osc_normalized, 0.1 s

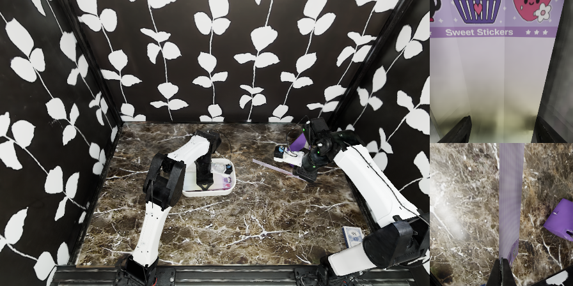R 296 -216 212, 20 14 -97, 91 -41 12, 1. L 361 114 32, -16 0 -99, -98 -7 16, 66. Camera -119 87 878, 64 -2 -77, -1 -100 2

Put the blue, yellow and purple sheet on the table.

[0.000, 0.000, 0.000, 0.000, 0.000, 0.000, 1.00, 0.003, 0.000, -0.005, 0.001, -0.031, 0.000, -0.53]
